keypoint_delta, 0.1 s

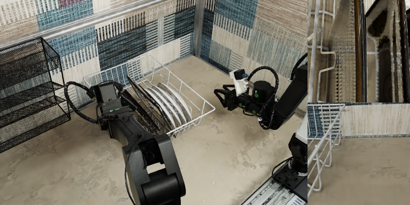R 266 778 961, -63 12 76, 77 4 63, 49. L -96 711 770, 9 57 82, 62 -67 41, 8. Camera 910, 0 66 75, 100 -1 0

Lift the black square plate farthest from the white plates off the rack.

R500500500503500503496500497 L493480497498499501509489509
